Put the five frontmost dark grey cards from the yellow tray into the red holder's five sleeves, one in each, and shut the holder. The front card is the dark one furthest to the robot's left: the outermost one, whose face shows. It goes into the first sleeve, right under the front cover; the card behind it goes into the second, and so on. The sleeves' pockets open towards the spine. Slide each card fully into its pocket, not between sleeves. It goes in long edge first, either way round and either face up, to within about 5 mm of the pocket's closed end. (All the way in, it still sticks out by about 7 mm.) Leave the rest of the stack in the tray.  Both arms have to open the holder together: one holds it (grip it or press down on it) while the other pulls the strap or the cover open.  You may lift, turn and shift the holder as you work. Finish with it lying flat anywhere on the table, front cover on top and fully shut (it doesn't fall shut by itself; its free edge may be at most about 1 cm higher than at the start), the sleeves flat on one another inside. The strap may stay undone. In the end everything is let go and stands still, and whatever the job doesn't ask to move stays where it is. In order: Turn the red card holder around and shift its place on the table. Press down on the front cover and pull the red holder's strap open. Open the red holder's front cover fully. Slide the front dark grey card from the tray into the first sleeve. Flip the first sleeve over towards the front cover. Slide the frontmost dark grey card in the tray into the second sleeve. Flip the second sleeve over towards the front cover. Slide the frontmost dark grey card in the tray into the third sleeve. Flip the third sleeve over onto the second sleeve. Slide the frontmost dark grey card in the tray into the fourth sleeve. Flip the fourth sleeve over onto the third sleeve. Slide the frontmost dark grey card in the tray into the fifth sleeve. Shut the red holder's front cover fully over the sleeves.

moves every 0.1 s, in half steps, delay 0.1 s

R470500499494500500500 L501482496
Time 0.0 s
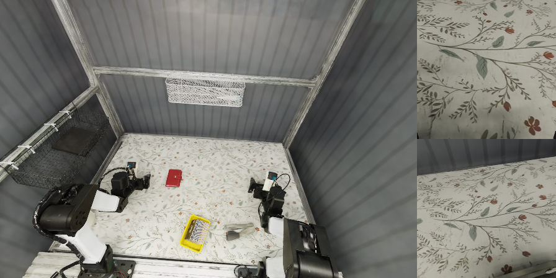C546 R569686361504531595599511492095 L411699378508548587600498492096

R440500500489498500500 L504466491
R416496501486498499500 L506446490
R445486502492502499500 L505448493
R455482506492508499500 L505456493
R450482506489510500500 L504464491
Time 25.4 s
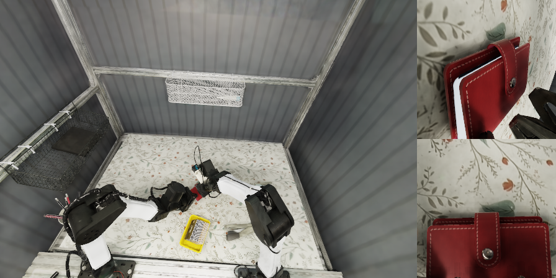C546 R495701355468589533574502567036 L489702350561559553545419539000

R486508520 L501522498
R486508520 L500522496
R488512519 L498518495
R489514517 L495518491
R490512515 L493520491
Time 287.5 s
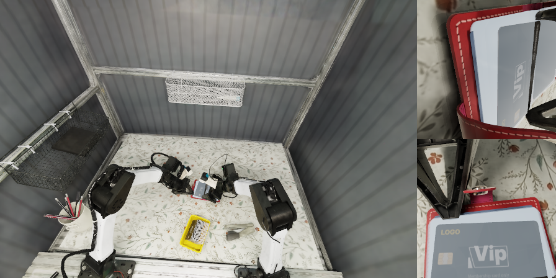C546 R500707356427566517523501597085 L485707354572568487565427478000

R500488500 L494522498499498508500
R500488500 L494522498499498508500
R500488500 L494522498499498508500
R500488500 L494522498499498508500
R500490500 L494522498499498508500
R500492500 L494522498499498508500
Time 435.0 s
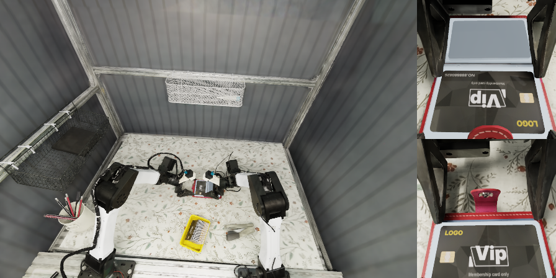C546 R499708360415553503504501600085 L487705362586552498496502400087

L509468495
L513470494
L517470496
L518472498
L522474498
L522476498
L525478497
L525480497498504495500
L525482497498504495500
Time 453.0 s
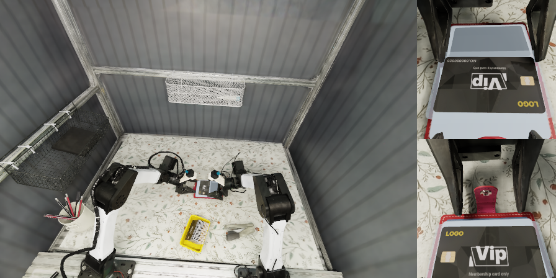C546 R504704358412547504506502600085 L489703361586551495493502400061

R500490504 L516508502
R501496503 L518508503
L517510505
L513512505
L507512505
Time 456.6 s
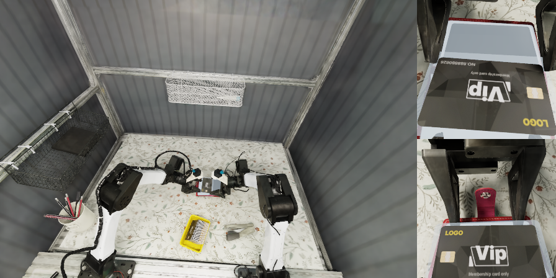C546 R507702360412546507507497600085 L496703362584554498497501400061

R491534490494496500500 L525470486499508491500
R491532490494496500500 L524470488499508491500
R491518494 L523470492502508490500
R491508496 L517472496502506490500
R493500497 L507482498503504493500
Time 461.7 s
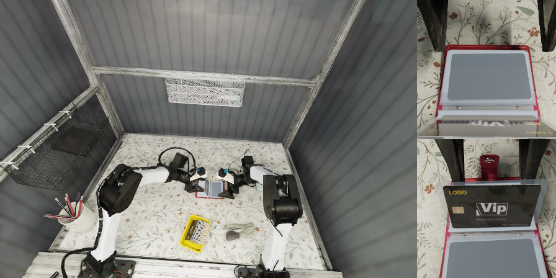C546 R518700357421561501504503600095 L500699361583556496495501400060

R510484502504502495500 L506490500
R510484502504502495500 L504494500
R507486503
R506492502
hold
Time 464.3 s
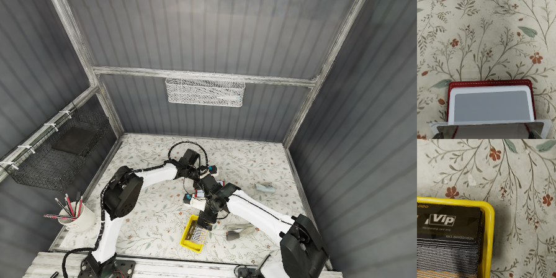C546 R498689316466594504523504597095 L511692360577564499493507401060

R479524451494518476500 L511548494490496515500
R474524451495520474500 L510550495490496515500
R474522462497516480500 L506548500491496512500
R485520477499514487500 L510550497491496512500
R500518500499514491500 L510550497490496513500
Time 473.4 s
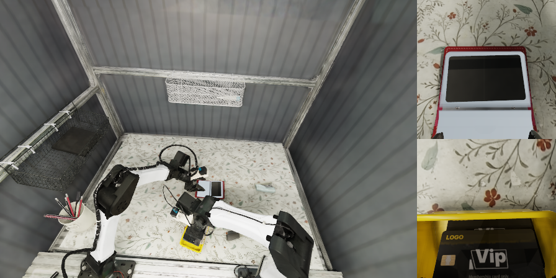C546 R491693304481598504533502595085 L500696360579561497494502400060

R500492506
R497492507
R497492507
R495494507
R499498504
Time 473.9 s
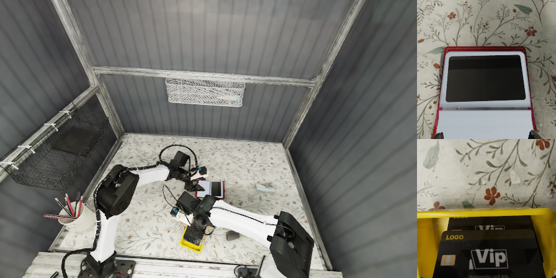C546 R491692304481598504533502595085 L500696360579561497494502400060

hold
hold
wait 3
R503484499 L487502501498500493500
R508468497 L471504502497500486500
R513454499 L462508504497500480495
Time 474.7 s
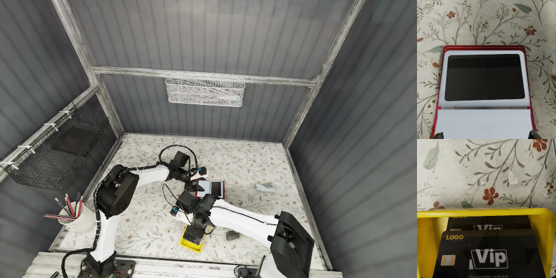C546 R491691304481598504532502595085 L499697360579561497495501400060

R520450499 L460502510500502472495
R531462525503496510500 L470500512503504475500
R537478549505492521500 L477502508505506481500
R533492552505490521500 L488502504506506485500
R527506551503484525500 L496504500504506489500
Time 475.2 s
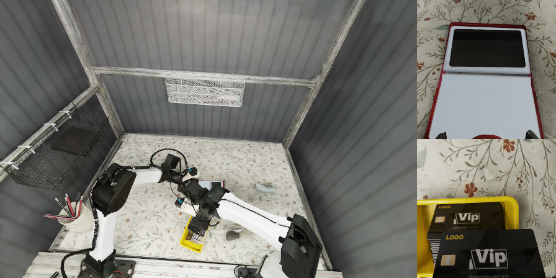C546 R496684311477597506534502594085 L491700361584555497497500400056

R517512554504478527500 L501504498502506490500
R513512555504478529500 L502500501501504492500
R514510562506480533500 L500502500500504494500
R510510562506476535500 L500504500500504494500
R508516555505476532500 L500504500500504496500
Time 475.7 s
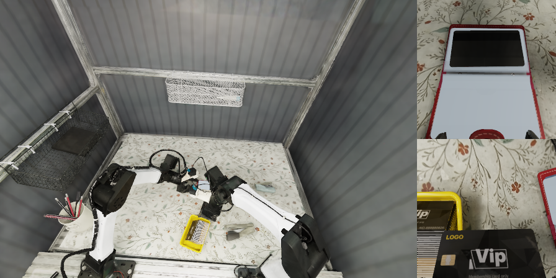C546 R504685325464593508530504595085 L490700361585553497496501400056

R509520559505476532500 L500506500
R506518561506476533500 L500508500
R503512557506476533500 L501510498
R507506565508478535500 L500510500
R504498572509478538500 L500510500
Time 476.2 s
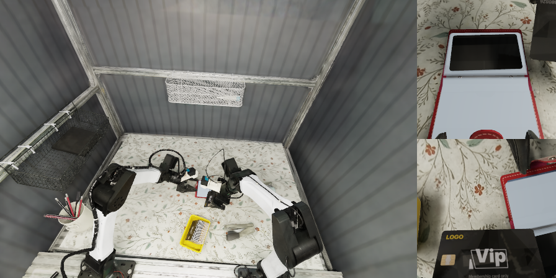C546 R511690339450586506522506597085 L490700361586551496494502400056

R503496570509480536500 L500506500
R503500568511478539500
R501504558509478538500
R499504547508480535500
R491514529506482533500
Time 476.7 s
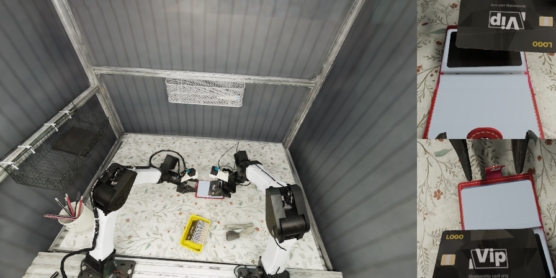C546 R516692355436576506514505599085 L490701361586551496494501400056

R480518512505484530500
R478522506504486527500
R478522502502488522500
R480520496501490520500
R481518495499492519500
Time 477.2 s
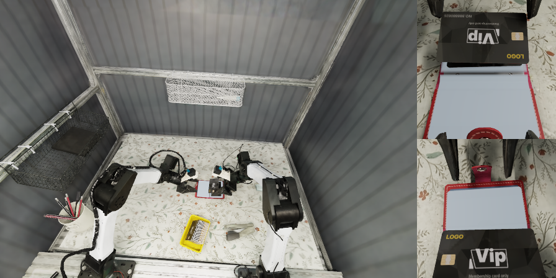C546 R516697359427569503507503600085 L490701361586551496494501400056

R484518492499494519500
R485522490498496516500
R484524485496496516500
R485524483494496515500
R488520482492496514500
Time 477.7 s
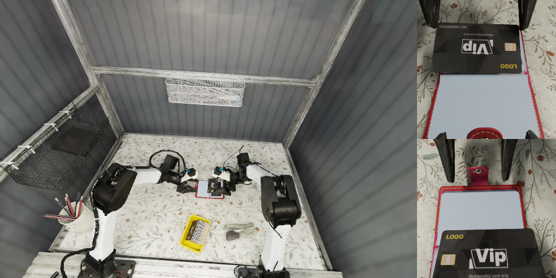C546 R515700360424565504505499600085 L490701361586551496494501400056

R488514480493496512500
R490510481492496510500
R490510481492498510500
R491510479492498510500
R491510479490498509500
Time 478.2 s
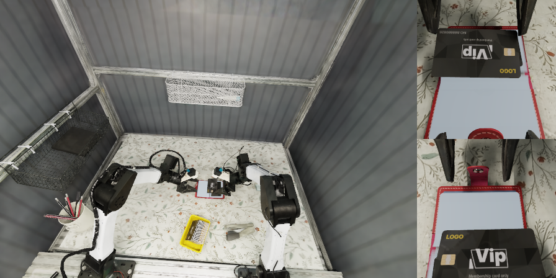C546 R514700360423564504504499600085 L490701361586551496494501400056

R492510482491498507500
R494506489493498506500
R497502492
R498500495
hold
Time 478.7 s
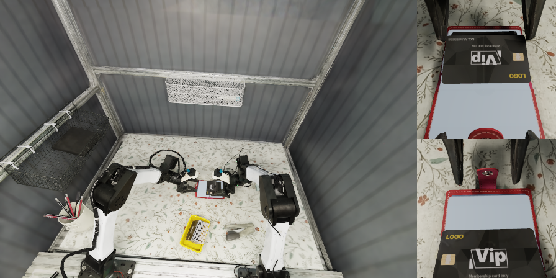C546 R513702358421561501503502600085 L490701361586551496494501400056

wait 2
R502508501 L499506502
R502514501501502496500 L497512501501498498500
R504520501 L497518501
R505522504 L497526503
R505514510504502495500 L494534500
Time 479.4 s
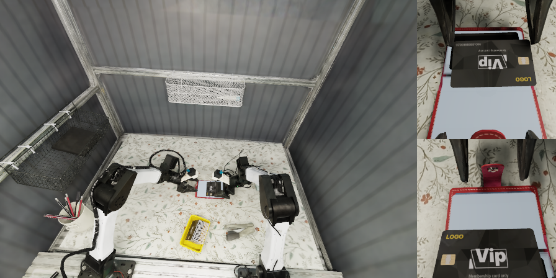C546 R513703357420561500503504600085 L491700361586551496494503400056

R503510510504502495500 L493538495
R503506508504502495500 L493534495
R503504508 L493534495
R503504508 L493534495
R503504508 L494534493
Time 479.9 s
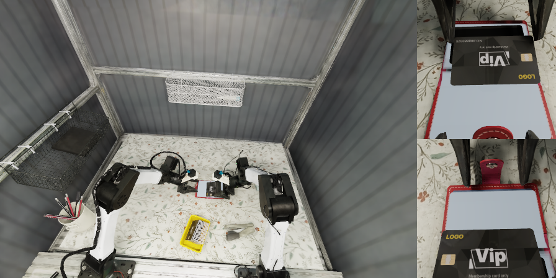C546 R513704358420561501503503600085 L491704362586551497494503400056

R503504508 L492530493
R504504506 L492524493
R505502504 L492520493
R503502503 L492520493
L492520493
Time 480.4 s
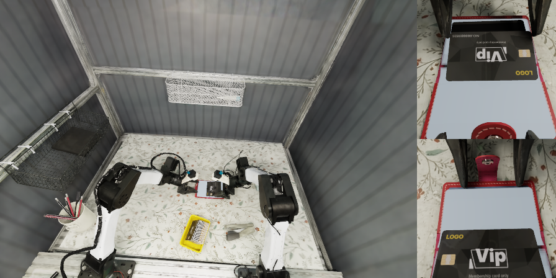C546 R513705358421562502504502600085 L491705362586550497494503400056

L492520493
L492520493
L494520493
L494520493
L494518493496498505500
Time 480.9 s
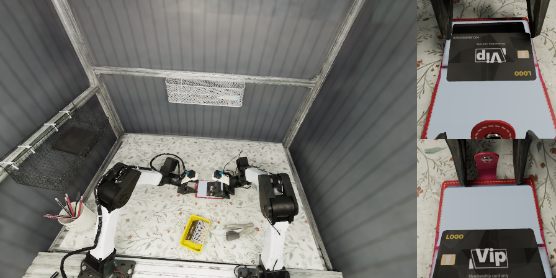C546 R514705358422562502504502600085 L491705362587549497494504400056

L494518493496498505500
L494518493495498507500
L494518493495498507500
L494518493495498507500
L494518493495498507500
L494516493495500507500
L494516493496500505500
L494516493496500505500
L496514494496500505500
L496514494496500505500
L496514494496500505500
L496514494496500505500
L496514494496500505500
L496514494496500505500
L496514494496500505500
L496514494496500505500
L496514494496500505500
R500502500 L496514494496500505500
L496514494496500505500
R500504500 L496514494496500505500
R498506499 L496514494496500505500
R498506499 L496514494496500505500
R500506500 L496514494496500505500
R500506500 L496514494496500505500
R500506500 L496514494496500505500
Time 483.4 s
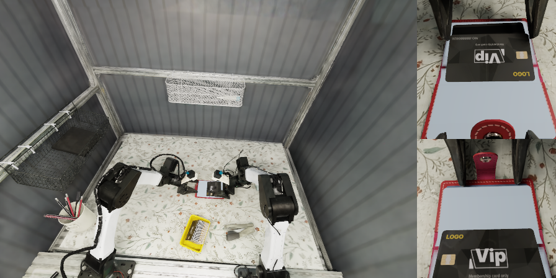C546 R514705359422562502504502600085 L491705362588548497494504400056

R500504500 L496514494496500505500
R500504500 L496514494496500505500
L496514494496500505500
L496514494496500505500
L496514494496500505500
L496514494496500505500
L496514494496500505500
L496514494496500505500
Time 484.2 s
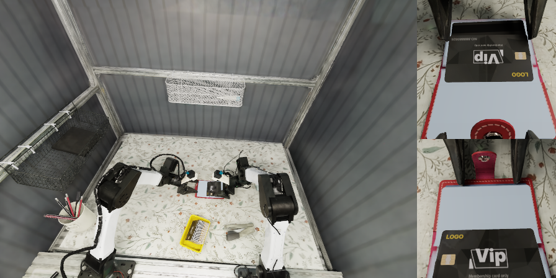C546 R514705359422562502504501600085 L491705362588548497494504400056

L496514494496500505500
L496514494496500505500
L496514494496500505500
R497502497 L496514494496500505500
R494502498497500497500 L496514494496500505500
R491502496498500495500 L496514494496500505500
R488500497498500495500 L496514494496500505500
R486500497498500493500 L496514494496500505500
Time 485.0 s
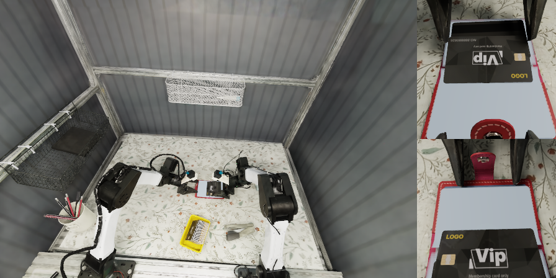C546 R513706359421562502504501600085 L491705362588548497494504400056

R484500498498500493500 L496514494496500505500
R486500497498500493500 L496514494496500505500
R488498497498500493500 L496514494496500505500
R488498497498500493500 L496514494496500505500
R488498497 L496514494496500505500
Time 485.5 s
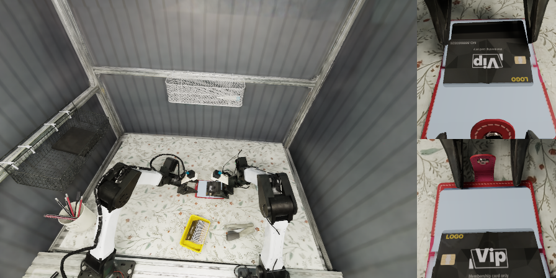C546 R512706359422562502505502600085 L491705362588548497494504400056

R491498496 L496514494496500505500
R490498498 L496514494496500505500
R491498496 L496514494496500505500
R491498496 L496514494496500505500
R493498497 L496514494496500505500
R493498497 L496514494496500505500
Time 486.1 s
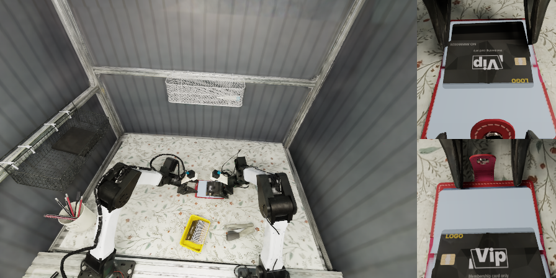C546 R512706359423564502505502600085 L491705362588548497494504400056

R493498497 L496514494496500505500
R493498497 L496514494496500505500
R493498497 L496514494496500505500
R494498498 L496514494496500505500
R494498498 L496514494496500505500
R494498498 L496514494496500505500
R494498498 L496514494496500505500
R494496498 L496514494496500505500
R486498497500498500500 L496514494496500505500
R480498496 L496514494496500505500
R482498497 L496514494496500505500
R475498497499500502500 L496514494496500505500
R471498497 L496514494496500505500
R471498497 L496514494496500505500
R467498496500498504500 L496514494496500505500
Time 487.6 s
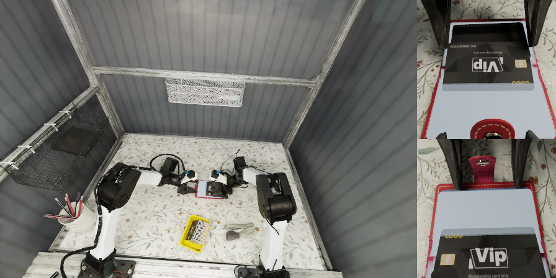C546 R511706359424565502505502600085 L491705362588548497495504400056

R465498497500498506500 L497514492496500505500
R465498495502498507500 L498514493
R467498496502498507500 L498514493
R470498495502498507500 L498514495
R472498495502498507500 L498514495
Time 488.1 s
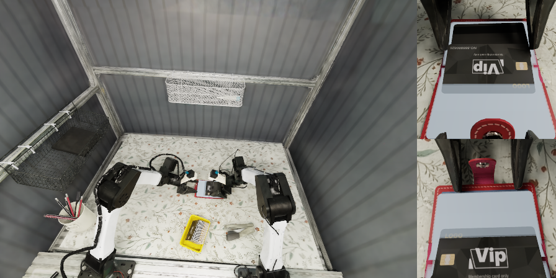C546 R510706359424565503505502600085 L490705362588548497495503400056

R472498495502498507500 L498514495
R472498495502498507500 L498514493
R472498495502498507500 L498514493
R472498495502498507500 L498514493
R472496493502498507500 L498514495
R472496493502496507500 L498514495
R472496493502496507500 L498514493
R472496495500496506500 L500514494
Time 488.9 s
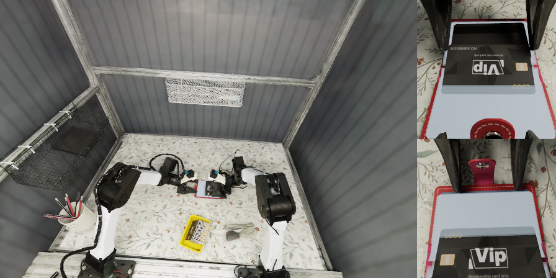C546 R510706359424565503506502600085 L490705362588548497495503400056

R472498493500496506500 L498514493
R472496495502496507500 L498514495
R472498495501496509500 L498514495
R474498496501496513500 L498514493
R472498495500496515500 L498514493
R472500495502496518500 L498514493
R472500495501496520500 L498514493
R474500496502496522500 L498514493
R474500496502496522500 L498514495
R475500497501496524500 L498514495
R475500497500496522500 L498514493
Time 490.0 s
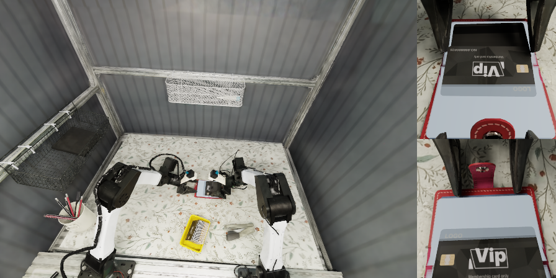C546 R509706359422562504506502600085 L490705362588548497495503400056

R478500496501494520500 L500514494
R478500496500496517500 L498514495
R480500496500496515500 L498514495
R480500496500496515500 L498514495
R480500496501496513500 L500514494
